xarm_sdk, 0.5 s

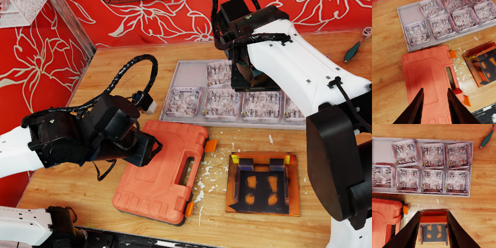R 370 -135 185, 40 0 -92, 1 -100 0, 49. L 221 109 154, 52 -18 -84, -34 -94 -1, 44. Camera -92 -191 705, 53 32 -79, 19 -95 -26
right.set_servo_cartesian([369.6, -135.4, 184.6, 179.8, -23.7, 0.4])
right.set_gripper_position(449)
left.set_servo_cartesian([221.4, 108.7, 154.3, -179.2, -33.1, -20.3])
left.set_gripper_position(400)

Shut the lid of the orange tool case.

right.set_servo_cartesian([369.6, -135.4, 184.6, 179.8, -23.8, 0.4])
right.set_gripper_position(456)
left.set_servo_cartesian([222.6, 107.1, 155.8, -179.6, -33.6, -20.1])
left.set_gripper_position(411)
